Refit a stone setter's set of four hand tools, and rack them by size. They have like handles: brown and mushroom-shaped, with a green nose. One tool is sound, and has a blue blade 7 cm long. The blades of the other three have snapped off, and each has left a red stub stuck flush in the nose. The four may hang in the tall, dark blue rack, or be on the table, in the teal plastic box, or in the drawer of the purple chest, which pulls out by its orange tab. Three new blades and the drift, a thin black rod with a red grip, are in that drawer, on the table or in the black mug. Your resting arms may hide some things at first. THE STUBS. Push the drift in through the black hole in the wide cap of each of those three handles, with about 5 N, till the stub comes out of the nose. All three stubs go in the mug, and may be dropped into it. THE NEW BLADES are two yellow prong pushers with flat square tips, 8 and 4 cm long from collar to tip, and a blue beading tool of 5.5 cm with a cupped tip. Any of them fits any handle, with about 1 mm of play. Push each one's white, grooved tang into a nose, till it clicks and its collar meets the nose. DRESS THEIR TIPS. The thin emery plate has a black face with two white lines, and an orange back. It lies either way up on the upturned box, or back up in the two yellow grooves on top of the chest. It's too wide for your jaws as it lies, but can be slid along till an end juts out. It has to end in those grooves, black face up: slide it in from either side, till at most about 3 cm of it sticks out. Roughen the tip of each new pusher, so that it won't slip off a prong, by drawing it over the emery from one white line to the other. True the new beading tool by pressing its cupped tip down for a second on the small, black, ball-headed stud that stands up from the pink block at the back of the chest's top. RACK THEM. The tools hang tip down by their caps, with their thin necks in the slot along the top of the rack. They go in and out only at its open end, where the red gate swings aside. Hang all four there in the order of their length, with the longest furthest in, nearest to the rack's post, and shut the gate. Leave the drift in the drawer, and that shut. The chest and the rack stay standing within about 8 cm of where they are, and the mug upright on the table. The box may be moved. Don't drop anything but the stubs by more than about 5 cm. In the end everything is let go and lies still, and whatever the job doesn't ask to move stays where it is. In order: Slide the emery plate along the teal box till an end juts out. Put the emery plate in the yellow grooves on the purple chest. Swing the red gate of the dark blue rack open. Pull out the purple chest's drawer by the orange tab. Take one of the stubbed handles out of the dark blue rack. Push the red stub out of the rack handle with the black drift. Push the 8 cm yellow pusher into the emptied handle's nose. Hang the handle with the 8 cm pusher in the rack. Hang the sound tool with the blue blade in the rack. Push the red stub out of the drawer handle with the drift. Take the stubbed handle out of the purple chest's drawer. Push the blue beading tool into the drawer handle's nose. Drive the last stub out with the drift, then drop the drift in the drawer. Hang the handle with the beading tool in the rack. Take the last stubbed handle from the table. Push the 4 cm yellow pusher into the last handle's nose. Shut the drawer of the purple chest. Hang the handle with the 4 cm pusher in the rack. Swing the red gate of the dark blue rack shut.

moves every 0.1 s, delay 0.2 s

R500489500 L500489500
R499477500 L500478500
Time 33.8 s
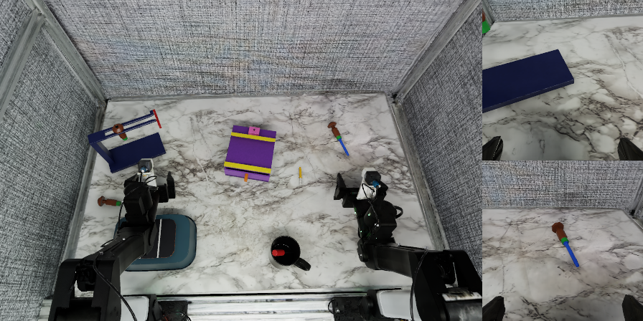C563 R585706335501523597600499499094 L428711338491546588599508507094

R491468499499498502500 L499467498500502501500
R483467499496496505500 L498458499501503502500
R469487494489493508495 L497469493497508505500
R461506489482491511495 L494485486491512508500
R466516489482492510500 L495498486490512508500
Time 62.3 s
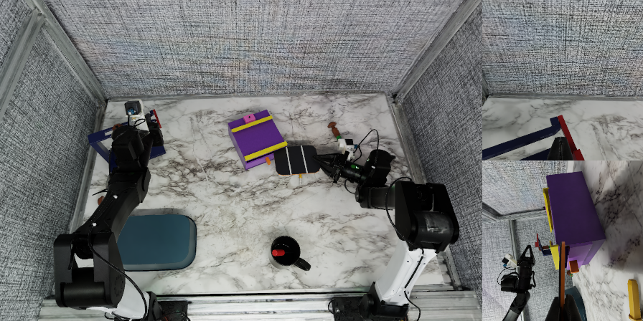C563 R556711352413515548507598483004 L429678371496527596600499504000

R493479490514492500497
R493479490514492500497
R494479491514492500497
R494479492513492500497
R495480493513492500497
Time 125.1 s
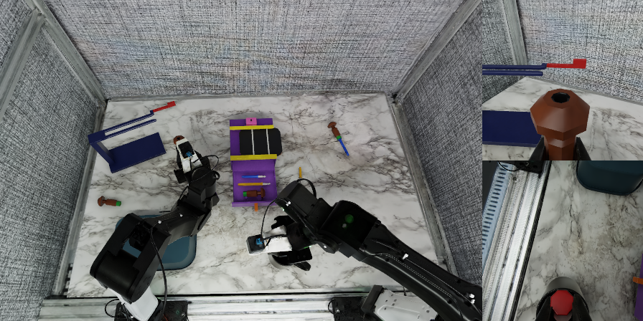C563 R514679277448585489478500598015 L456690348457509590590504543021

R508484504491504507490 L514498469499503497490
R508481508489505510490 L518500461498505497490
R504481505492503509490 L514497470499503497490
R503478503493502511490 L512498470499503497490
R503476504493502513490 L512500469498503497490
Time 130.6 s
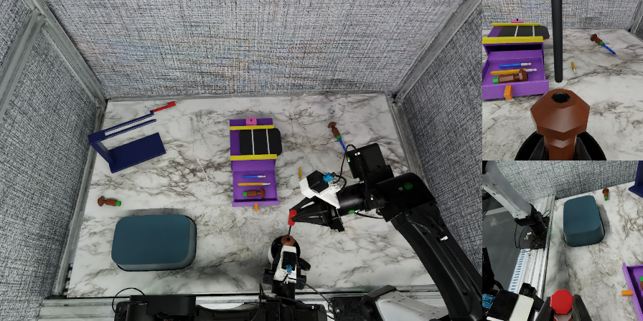C563 R526661291410541485496527596015 L527700281517528594599496484021

hold
hold
hold
hold
R501503501
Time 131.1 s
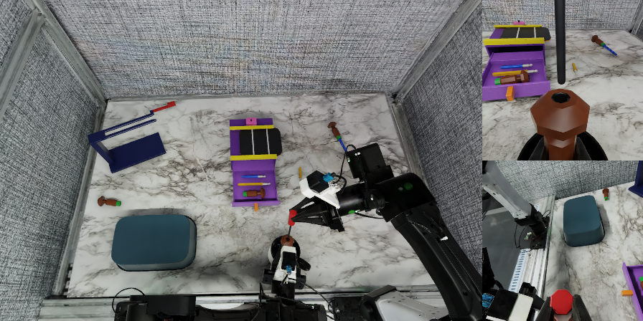C563 R526661291410541485496527596015 L527700281516527595599496484021

R501506502
R501508501
R500509500
R500509500
R499507499
R499504500
hold
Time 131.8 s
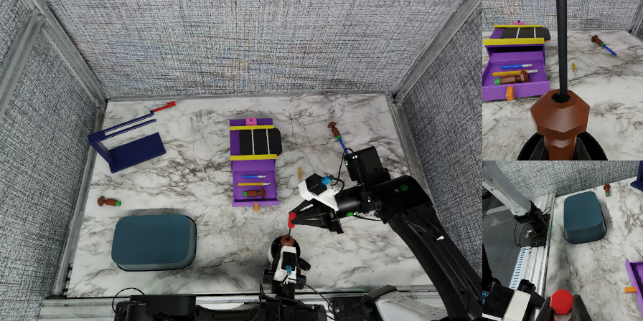C563 R526665290410541485497528596015 L527700281516527595599496484021

hold
hold
hold
hold
hold
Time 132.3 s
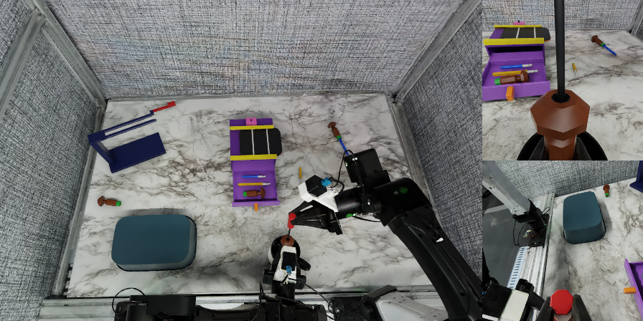C563 R526665290410541485496527596015 L527700281516527595599496484021

hold
R501509497501500501490
R501517494
R501522492502500502490
R501521493503501503490
R501516496502501502490 L499497502501500499490
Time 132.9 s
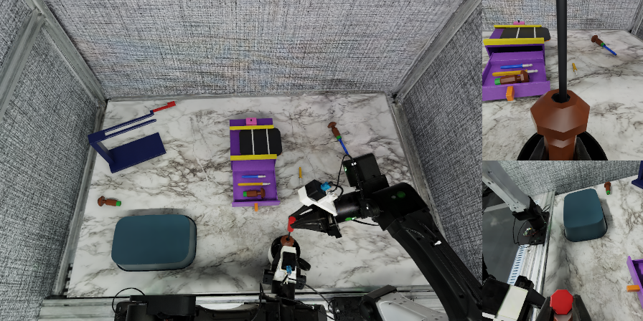C563 R527670288410540485496527596015 L527700280517528595599496484021

R500511499500501500490 L499493503502499498490
R500508501498501498490 L499491504502498497490
R501509500497501497490 L499488504502498496490
R501512499496501497490 L499487504503498496490
R502514499496501496490 L500484504503498495490
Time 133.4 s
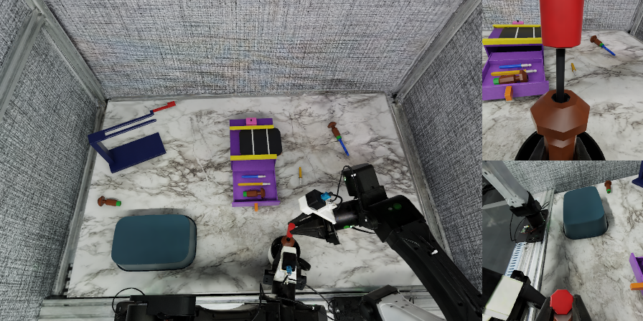C563 R527674287409539487496525597015 L527700280517527595599495484021

R502515498496501495490 L500483504503497494490
R502516498495501495490 L500481505504497493490
R502515498496501495490 L501483504503498494490
R502515498496501496490 L501485503503498494490
R501513498498500497490 L500490502502499496490
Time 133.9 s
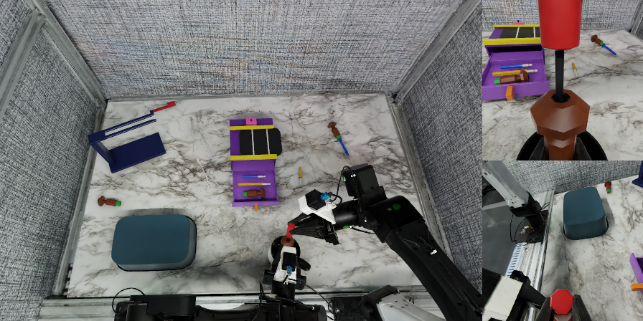C563 R527675287409539486496526597015 L527700280517527595599495484021

R501509500500500499490 L500498501501500500490
R500507501 L500502501
R500506501502500500490 L499505500500501502490
R500505501503500501490 L499508499499501503490
R499504500503500501490 L499511498499502505490
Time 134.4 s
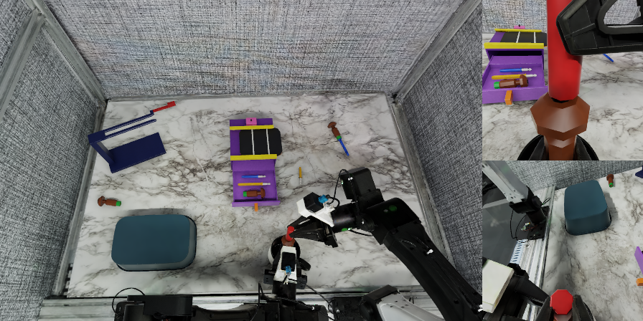C563 R527678286409539485496528596015 L527697281517525595598492485021

R499504501 L499511499499502504490
R500504501 L499510499499501504490
R500504502 L499510500499501503490
R500503502 L499509500499501503490
R500503502 L499509500499501503490
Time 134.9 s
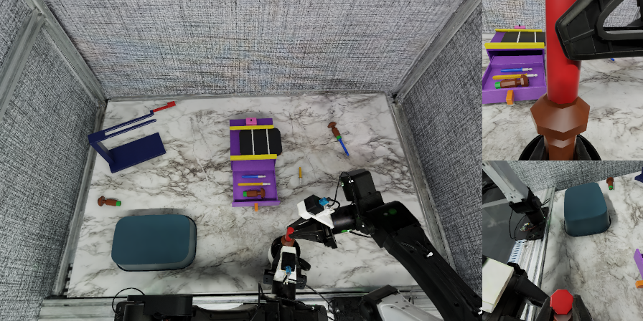C563 R527678285409538486496525597015 L527698281517526595599494484021

R500503502 L500509500499501503490
R500503502 L500509500499501503490
R500503502 L500509500499501503490
R500502501 L500508499
L500506499
L500504499
L499502500
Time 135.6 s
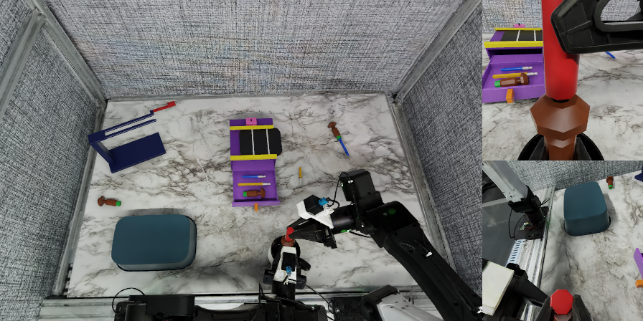C563 R527679286409539486496525597015 L527699281517526595599495484021

hold
hold
hold
hold
hold
